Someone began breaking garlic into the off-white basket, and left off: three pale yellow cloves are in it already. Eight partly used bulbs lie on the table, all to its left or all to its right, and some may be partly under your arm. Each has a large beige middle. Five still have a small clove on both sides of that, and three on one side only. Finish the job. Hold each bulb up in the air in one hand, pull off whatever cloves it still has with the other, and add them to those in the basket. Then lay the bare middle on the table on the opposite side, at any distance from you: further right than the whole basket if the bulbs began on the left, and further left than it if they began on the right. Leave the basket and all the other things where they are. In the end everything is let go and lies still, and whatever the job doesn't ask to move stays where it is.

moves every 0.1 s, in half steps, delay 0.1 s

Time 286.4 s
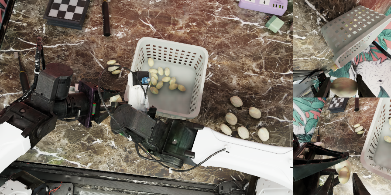C571 R481679309451564560585549517029 L479683313574561530519439577040

R501502508
R501504508
R503504506
R501504506
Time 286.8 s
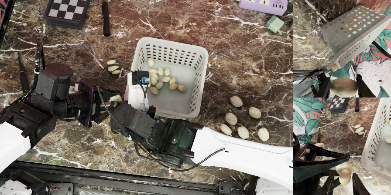C571 R481679309451563560585549517029 L479683313574561529519439577040

R500504504
hold
hold
hold
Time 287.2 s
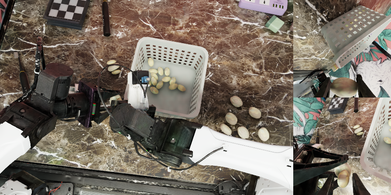C571 R481680310452563561586549516029 L479683312574561529519439577040

hold
R500498500500500500471
R500498500500500500471
R498496498500500502484
R498496498500500502484
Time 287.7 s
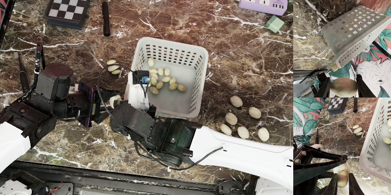C571 R481680310453563561586548516017 L479683312574561529519439577040

R498496498500500502484
R505490491 L500504502496512486490
R510482485 L499508506493520475490
R521472475 L499510508489530463490
R534462466 L499512508491532461490
R543452456 L495510509496522470490
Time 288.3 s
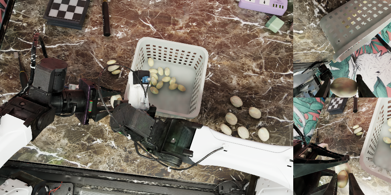C571 R482679309452563561586549516017 L480684313584551517519442579040

R548452452 L497502504501516480490
R563476484498508486490 L510480497508514485490
R578500512497516474490 L510476499509510489490
R582516542496518470490 L506482503507506493490
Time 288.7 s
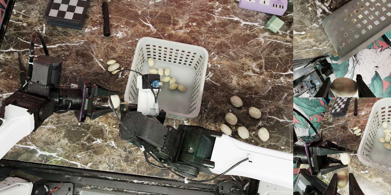C571 R487672305453562562586549516017 L478687314589545510519443580040

R576514559499518472490 L505484505505504493490
R569508568501516476490 L505486505505502495490
R546502549502508482490 L503490508
R540506549500506482490 L511486495512502501490
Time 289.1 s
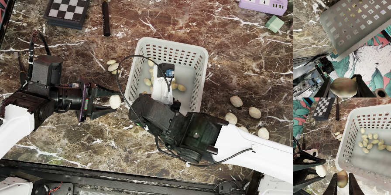C571 R499676314468568566593537506017 L479686313590542509520441579040

R539512554500506480490 L522484481521506505490
R544516565499508478490 L531480470529508506490
R532512548498504482490 L525486473525506507490
R532512546498502484490 L521496475525502509490
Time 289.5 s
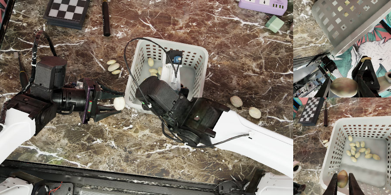C571 R506680324480571568596528500017 L483682310591541508523434571040

R533510552498502484490 L521506473526502513490
R540514564498506482490 L526506467530504514490
R527508551498504486490 L521502475526502511490
R520516548499502488490 L520506481528500511490
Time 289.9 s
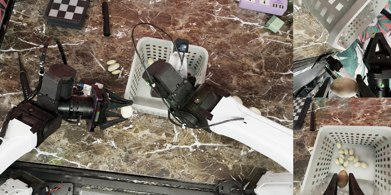C571 R515684334492573567598517494017 L489680304590543507531426560040

R520524550501502488490 L524512481530500510490
R528534561500506484490 L529516474534502512490
R520524550501504488490 L522512481528500511490
R513532541501506488490 L521512487529498508490
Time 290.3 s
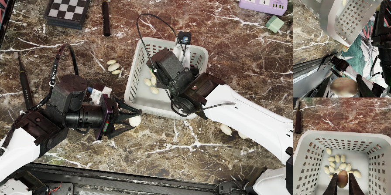C571 R519691340499575566599510491017 L493681299589545507536421550040

R509540539502508488490 L523516487533500510490
R511556543504510483490 L528520482535502510490
R512544535502508486490 L521516487531500508490
R509546527505506491490 L523520493533500508490
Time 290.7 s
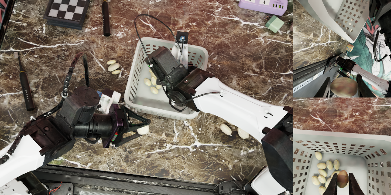C571 R521700345507576565599501487017 L498683294588548508542417537040

R505550524505506495490 L529530490537502509490
R504558520505504495490 L533534488537502509490
R509566511501504494490 L538544481542506513490
R509556509 L544546484550506512490
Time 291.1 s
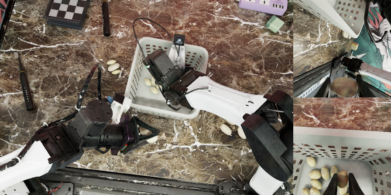C571 R522709349511575566599499485017 L504687289586550509547415522040

R505530509 L552548483556510513490
R505514507 L557548485558510513490
R506504501502502498514 L560542493560510511490
R508504499500502498513 L566530500560512511490
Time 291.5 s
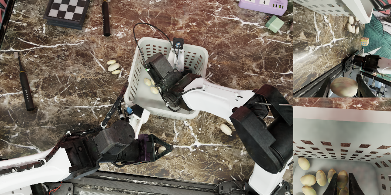C571 R521713350511574567599499485018 L513698281582556509557418494040

R509480493498502496511 L578514510562514508490
R508454487 L591498517561514504490
R508426483496498499500 L588490523559514503490
R500394484497492504500 L577494523553514505490
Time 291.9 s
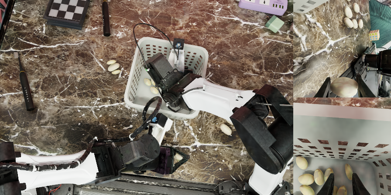C571 R523713349513575565599497485029 L524703279580559512559425471040

R494386487499490508500 L562496525545510506490
R491392477493484511500 L558494525543510509490
R493408463485480510500 L558498525544512511490
R495420456483478508500 L553502522540512513490
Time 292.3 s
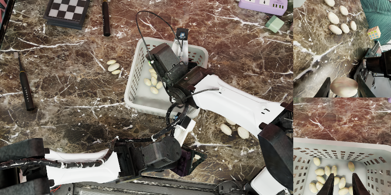C571 R522697348507574567599501489029 L536702282580557516557434451040

R494420448483474510500 L551508522540512515490
R490420439483472512500 L549512520539514519490
R492424436483474512500 L547512520537512520490
R489424431484472514500 L549514520539514519490
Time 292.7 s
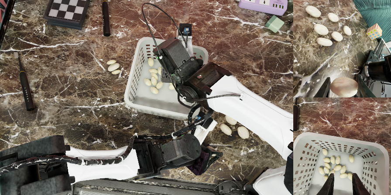C571 R521685341495578562600506500029 L548702284580558519554448434040

R486428423484472516500 L551518518539516521490
R486438423484472514500 L544522517537514520490
R487442425484470516500 L546532516539516521490
R483448430484468516500 L544538517539516523490
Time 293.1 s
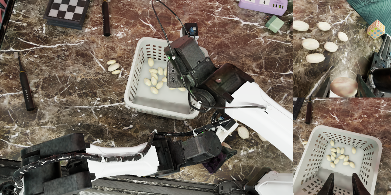C571 R521676333484581557599513509029 L557703286578559520549462421040

R482458438486470514500 L538536515535514522490
R486468455491478511500 L522542511531510518490
R488474471495486509500 L505544509528508517490
R491480479497490506500 L501544508524506513490
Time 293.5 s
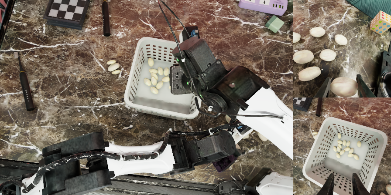C571 R520673328476583551597517518029 L563707288576562521544475414040

R492480483497492506500 L503538508522504511490
R492480485497494506500 L505520509517502506490
R494478485499494506500 L507510509512498502490
R495478489501496506500 L505508507510496501490
